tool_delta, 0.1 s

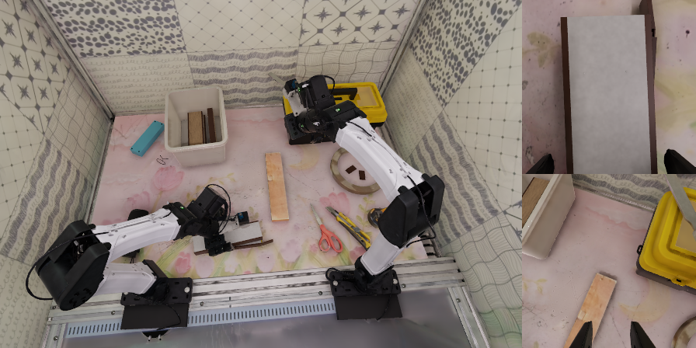R 94 649 573, -30 75 59, 89 0 45, 31. L -103 873 305, 43 90 10, 23 0 -97, 84. Camera 920, 0 85 52, 100 0 0

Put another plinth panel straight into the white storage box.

R500500500500500500501 L494501505501499499501
